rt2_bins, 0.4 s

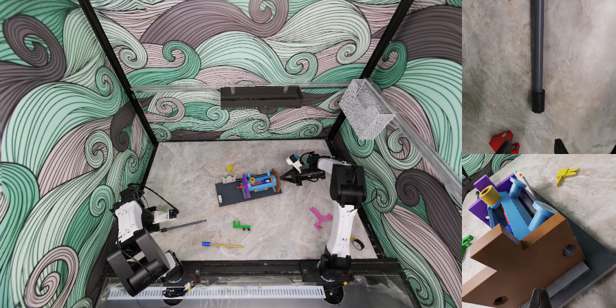R 408 -191 71, 4 94 -35, 86 -22 -47, 0. L 171 403 76, 8 -10 -99, -97 -24 -5, 36. Camera -114 61 905, 64 1 -77, -1 -100 -2

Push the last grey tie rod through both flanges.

0 128 128 128 128 128 128 255 128 128 128 128 128 129 158
